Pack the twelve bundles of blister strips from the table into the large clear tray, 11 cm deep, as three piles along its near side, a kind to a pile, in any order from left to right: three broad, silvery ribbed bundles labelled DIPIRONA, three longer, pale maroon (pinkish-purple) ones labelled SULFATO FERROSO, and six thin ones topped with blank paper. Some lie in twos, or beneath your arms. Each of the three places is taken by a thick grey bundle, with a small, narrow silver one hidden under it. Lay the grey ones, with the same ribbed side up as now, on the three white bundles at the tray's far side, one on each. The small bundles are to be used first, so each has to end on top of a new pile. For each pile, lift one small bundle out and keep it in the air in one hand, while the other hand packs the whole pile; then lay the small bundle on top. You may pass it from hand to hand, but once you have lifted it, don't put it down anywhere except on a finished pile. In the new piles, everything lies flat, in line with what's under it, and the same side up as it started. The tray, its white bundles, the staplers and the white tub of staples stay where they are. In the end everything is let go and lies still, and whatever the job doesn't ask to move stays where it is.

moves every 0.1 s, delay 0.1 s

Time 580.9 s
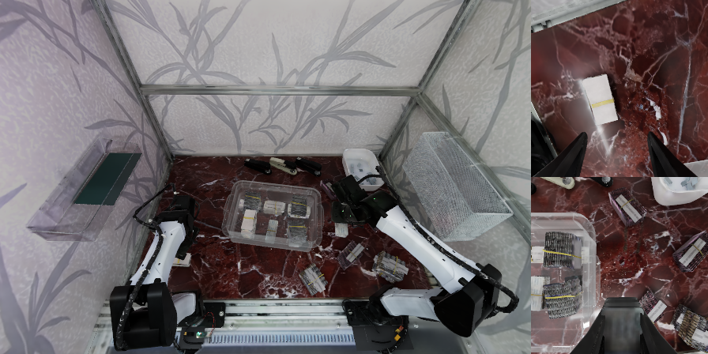C551 R568677351506588547599500486032 L425700331471595510529499596070

L483514491501485499500
L489514491499489499500
L493514491498492499500
L494512491497493499500
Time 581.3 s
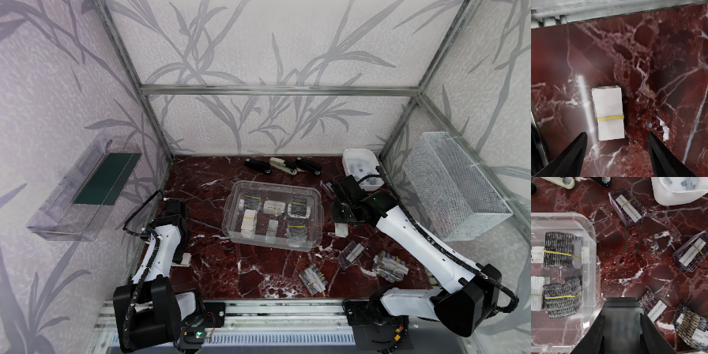C551 R568677351506588547599500486032 L419705329471595508516497599070

L495511491498494499500
L495510491497494499500
L496511491497494499500
L496510491497494499500
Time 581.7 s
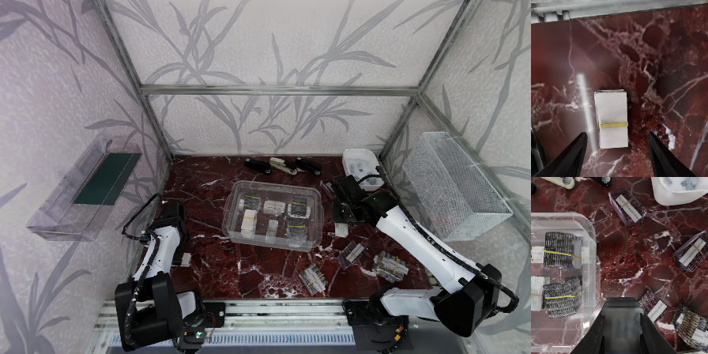C551 R568677351506588547599500486032 L418708328471595506512497599070

L497509491497495499500
L497506492497495499500
L498504493497496499500
L499503493497496499500
